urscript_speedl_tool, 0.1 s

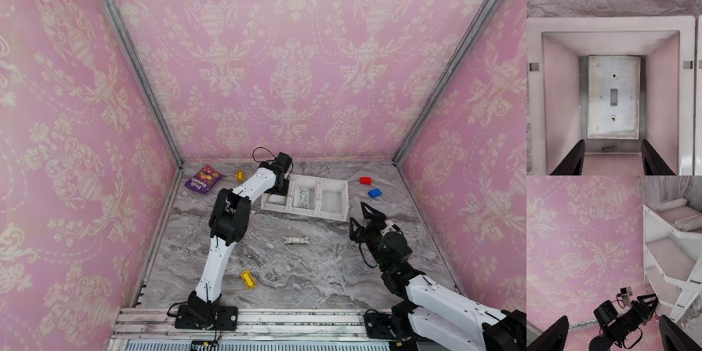R 310 701 427, -16 10 98, -23 96 -13, 80. L 37 822 621, 7 92 38, 98 0 -20, 49. Camera 897, -2 76 65, 100 3 0

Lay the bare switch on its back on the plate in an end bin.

speedl(in_tool([0.000, 0.000, 0.000, 0.00, 0.00, 0.00]), a=5) # right
rq_move(36) # right
speedl(in_tool([-0.067, 0.001, -0.118, -0.01, -0.04, 0.04]), a=5) # left
rq_move(134) # left
